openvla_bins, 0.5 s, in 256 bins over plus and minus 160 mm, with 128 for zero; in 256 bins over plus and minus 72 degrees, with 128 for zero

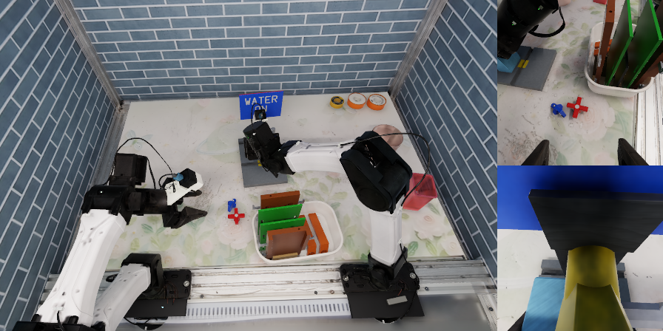R 34 -82 945, -14 -33 93, 98 -15 9, 63. L -126 96 721, 79 11 60, 30 79 -54, 60. Camera 836, -2 -57 -82

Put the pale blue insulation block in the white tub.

128 137 111 119 128 128 59 128 128 128 128 128 128 165
